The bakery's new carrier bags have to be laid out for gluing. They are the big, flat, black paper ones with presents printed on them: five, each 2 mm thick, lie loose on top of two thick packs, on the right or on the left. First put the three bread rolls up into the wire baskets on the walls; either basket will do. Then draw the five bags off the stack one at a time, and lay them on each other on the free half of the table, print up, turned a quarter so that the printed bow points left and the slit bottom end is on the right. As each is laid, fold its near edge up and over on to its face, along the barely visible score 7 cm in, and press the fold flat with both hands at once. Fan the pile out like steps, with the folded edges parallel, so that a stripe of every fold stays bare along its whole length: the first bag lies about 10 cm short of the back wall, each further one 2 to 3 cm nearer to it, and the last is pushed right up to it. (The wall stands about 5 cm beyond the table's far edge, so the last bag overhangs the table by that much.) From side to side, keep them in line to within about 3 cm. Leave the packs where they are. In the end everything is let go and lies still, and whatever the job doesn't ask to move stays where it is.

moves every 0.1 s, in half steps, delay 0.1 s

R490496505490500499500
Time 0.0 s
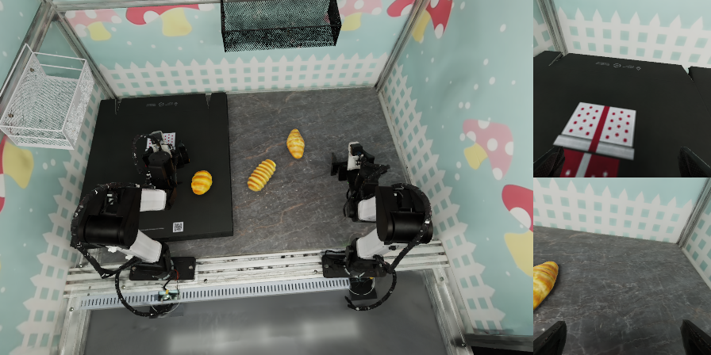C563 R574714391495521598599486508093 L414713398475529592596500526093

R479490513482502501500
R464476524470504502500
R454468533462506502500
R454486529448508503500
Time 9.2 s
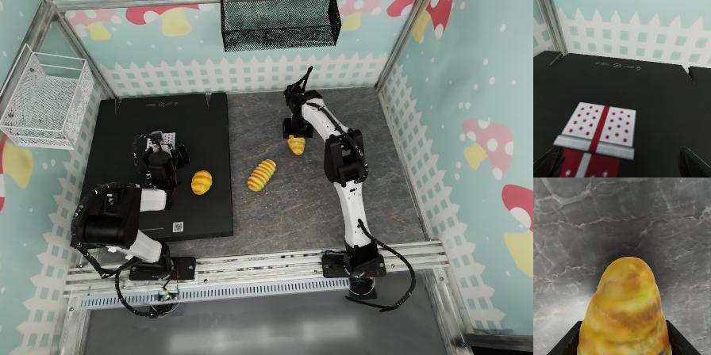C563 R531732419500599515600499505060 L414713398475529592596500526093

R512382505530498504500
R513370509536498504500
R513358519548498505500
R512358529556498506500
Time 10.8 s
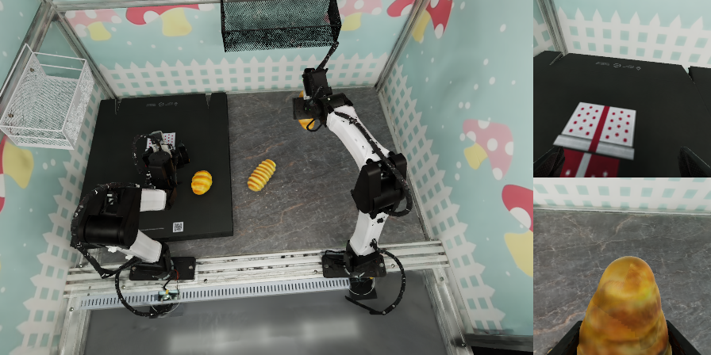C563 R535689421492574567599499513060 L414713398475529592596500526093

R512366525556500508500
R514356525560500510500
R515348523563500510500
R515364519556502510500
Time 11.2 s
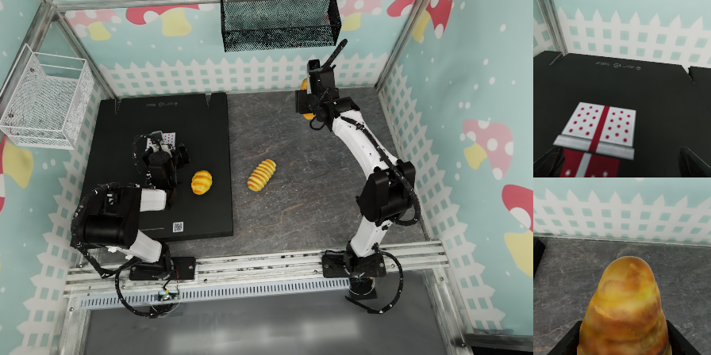C563 R536678423489561579599498515060 L414713398475529592596500526093

R513350517560500510500
R515340517563500510500
R515356511558500510500
R515346509561500510500
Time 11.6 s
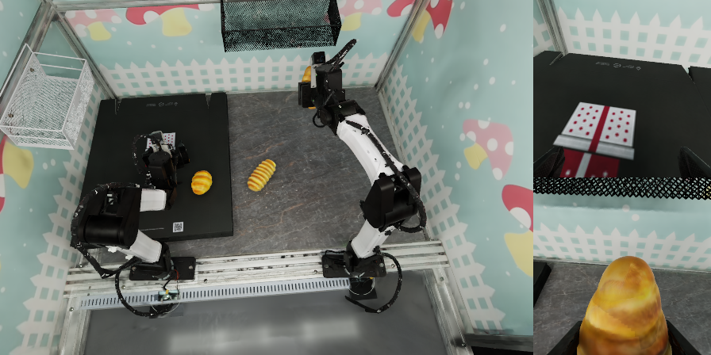C563 R537668426487546588599497516060 L414713398475529592596500526093

R514338507565498510500
R512350503560498510500
R514340499563498512500
R514330497565498512500
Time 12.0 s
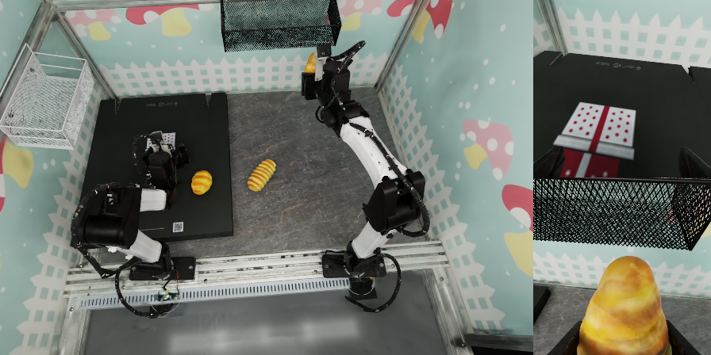C563 R538657428486529595599495516060 L414713398475529592596500526093

R512352493557498512500
R513366489549498511500
R513358485553496511500
R515342485561496512500
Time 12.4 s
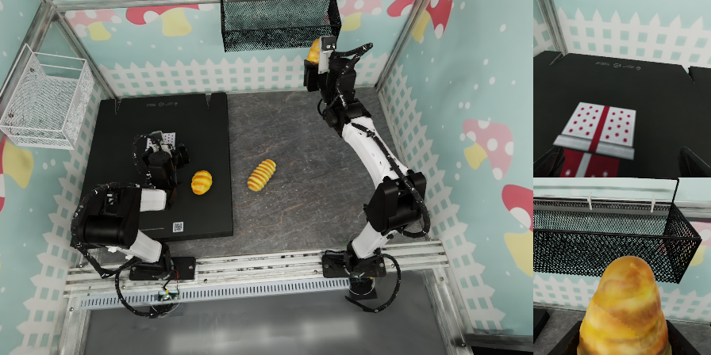C563 R539648431484514598598495517060 L414713398475529592596500526093

R515354483555496512500
R511368481550498509500
R511362485552496509500 L508492493492502499500
R513344489560496510500 L515486483484504499500
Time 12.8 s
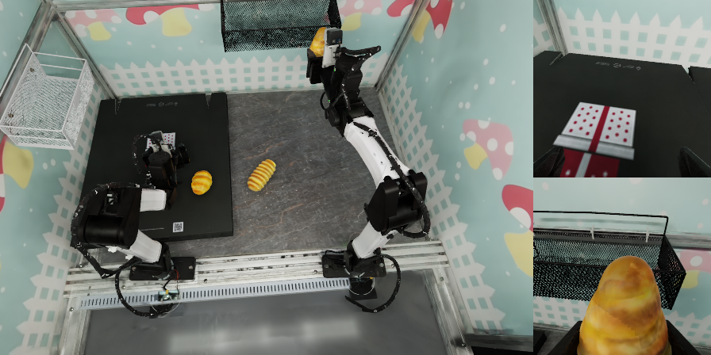C563 R540639432482500598598494518060 L414714398475529592596500526093

R513356489555498512500 L513482487486504499500
R511372489550498509500 L512484493490504497500
R505388510546496509500 L521488487480506497500
R504388536546496509500 L530482476468510496500
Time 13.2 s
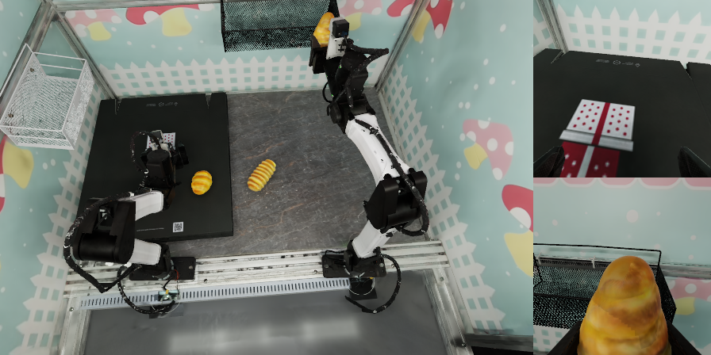C563 R541628433481485597598493518060 L415712395475535591597502526093

R505392542544498509500 L534466476470510496500
R503414548536498506500 L534468470466510496500
R499428550530498506500 L535494460456510497500
R501430544528498506500 L531510456454510499500
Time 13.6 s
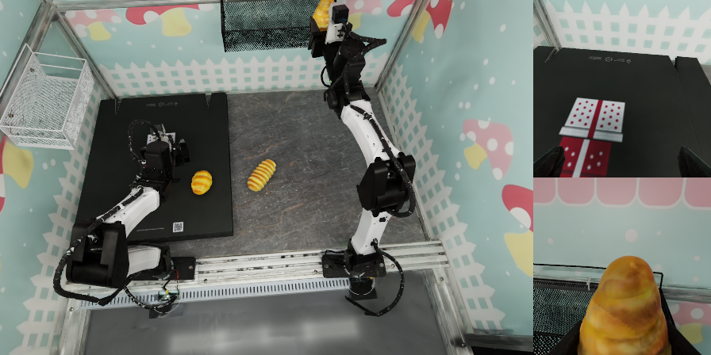C563 R540622444480475595598493518060 L420704393480544588598503521093

R501442544524500506500 L535506450452512497500
R503452546518500505500 L540504444448512497500
R503456544516500505500 L544502439446514497500
R503466540512500503500 L546506433444514496500
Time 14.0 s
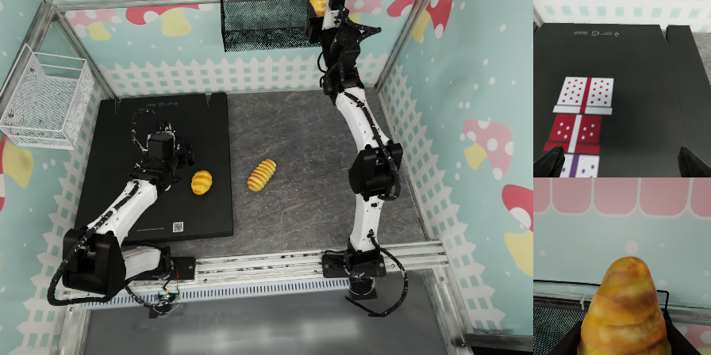C563 R538618454480469593598493518060 L426703387487562577599505513093

R506482534506500502500 L543520427440514496500
R504480526506500502500 L543530425436514496500
R505486520500500502500 L543538425436514498500
R505494516496500500500 L543536423436514498500
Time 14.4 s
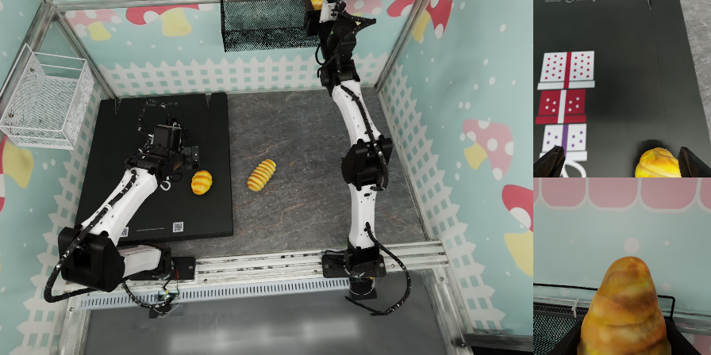C563 R538620462480470593598492518060 L433702380494579561600505504093

R507508510488500499500 L541534424440514498500
R508516506484500499500 L532526432448510499500
R508516504484500499500 L526522438454508497500
R508498499492500499500 L517514451466504498500
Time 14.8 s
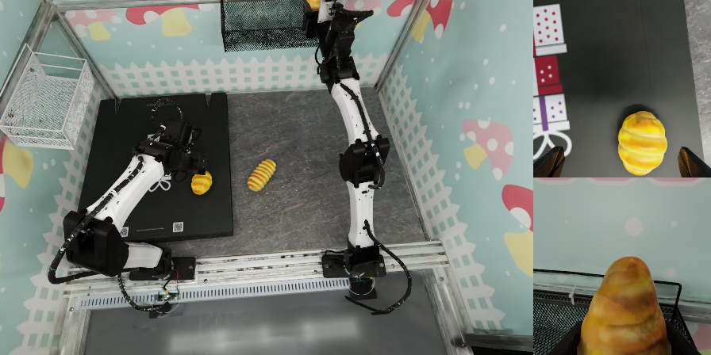C563 R537626465479481596598492519060 L439706373499592540600504495093

R508490497496500500500 L515512459472504500500
R508488497498502502500 L514508465476504500500
R510490499498502502500 L514508467476504500500
R510494501498502502500 L512506469476504500500
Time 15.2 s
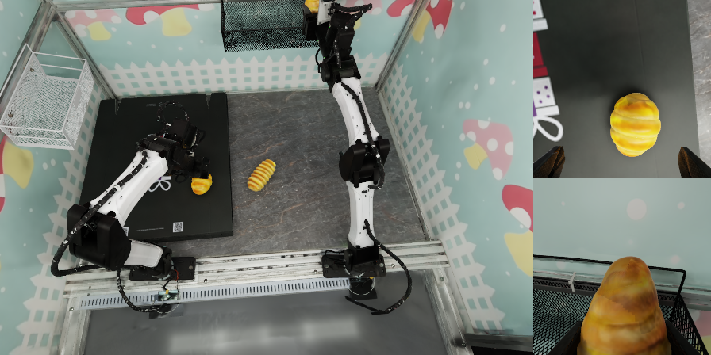C563 R537628465479488597598492520060 L442708368500595530600502492093

R508496503498502502500 L512506469476504500500
R510500505498502502500 L512506469476504500500
R510502505498502502500 L512506471478504501500
R510500505 L508504474484502501500
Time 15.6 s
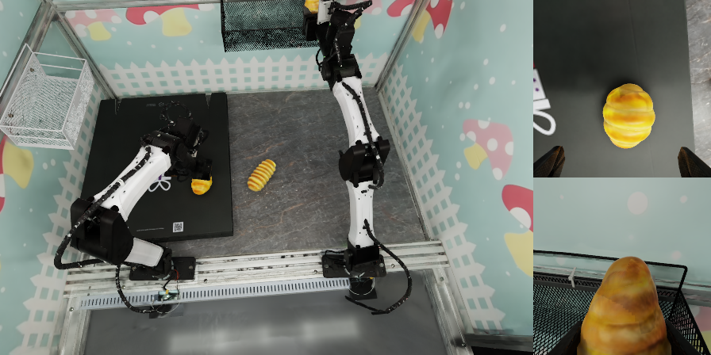C563 R537629465479492597598491520060 L444709366501598522599501489093

R510498505 L503502478488500501500
R508498504 L501500482490500501500
R508498506 L499500484490500501500
R508496506 L499500484490500501500
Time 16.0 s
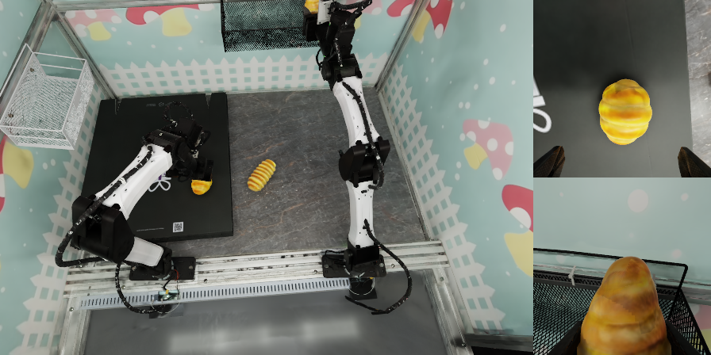C563 R537629465479493597597491521060 L444709365502598520599501489093

R508498506 L499500484490500501500
R508498504 L499500488492500501500
R508500503 L499502492
R508500503 L500502494
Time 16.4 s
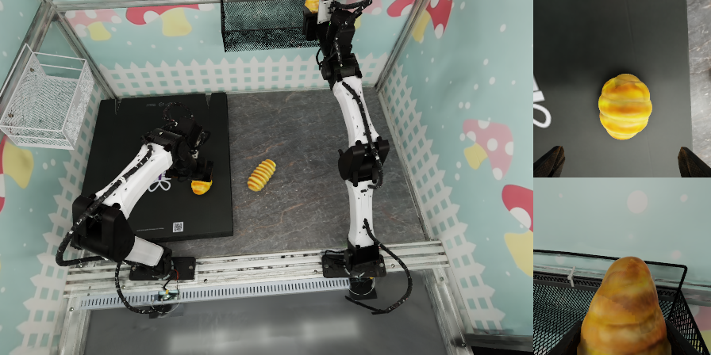C563 R537629465479492597598491520060 L444709364501599517599501489093

R506500502
hold
hold
hold
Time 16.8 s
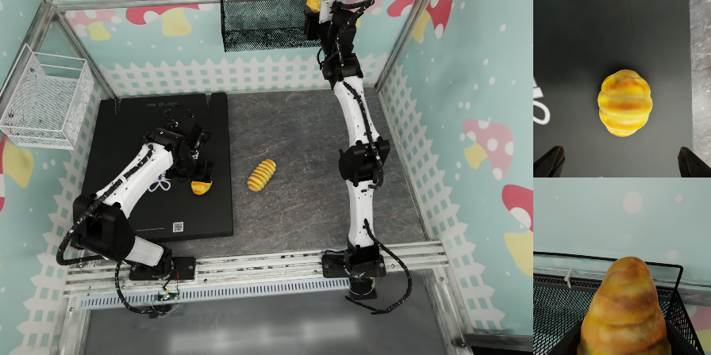C563 R538629465480491598598492520060 L444709363501599516599501489093

hold
R496504500
R496504500
R496504500
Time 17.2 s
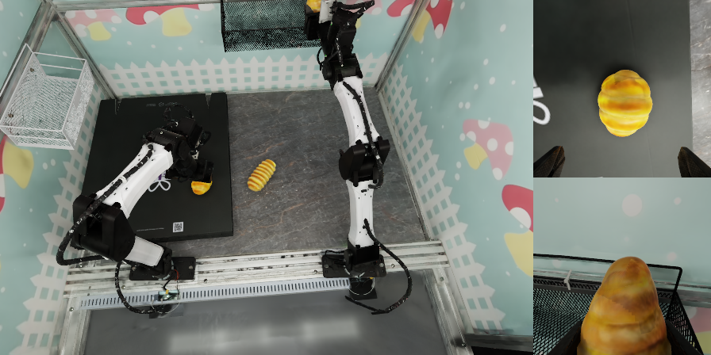C563 R538628465480490597598493519060 L444709363501599516599501489093

R498504500
R498504500
R498504500498500498514 L501514508
R498504500498500498512 L503530512
R498504500498500500507 L507550516
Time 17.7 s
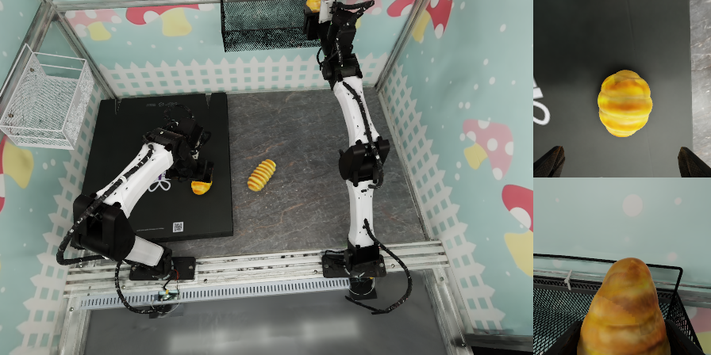C563 R538629465480490597598492520068 L445709364501599516599501489093

L507564516
L503558508500502502500
L503552508
L503542508
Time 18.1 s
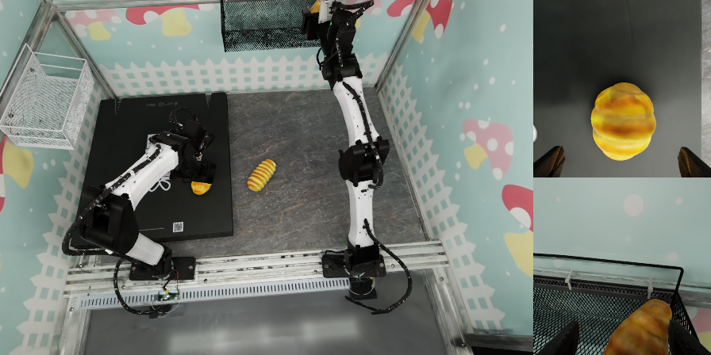C563 R538629465480490597598492520071 L445716366501599515599501489093

L502542506
L498534502
L498532500
L498530500
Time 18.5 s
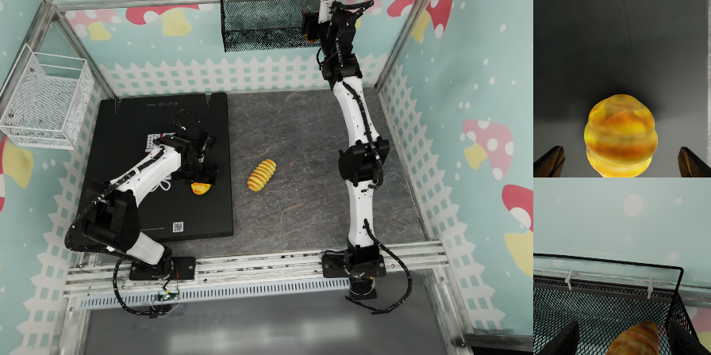C563 R538629465480490597598492520071 L446720368501599517599501488093

L496532498
L496534496
L496534496
L496530494
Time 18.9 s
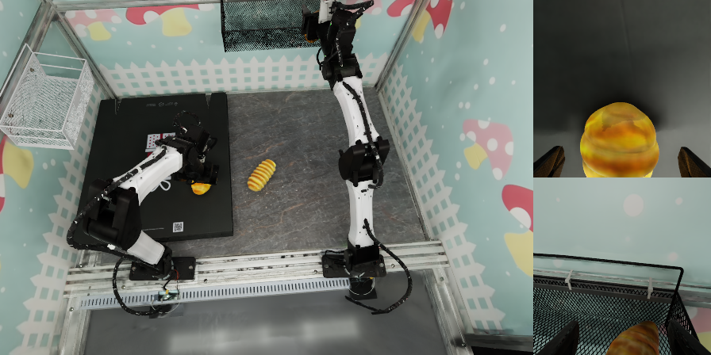C563 R538629465480490597598492520071 L447723369501598517599501488093

L494526494
L495520492
L495518492
L495518490
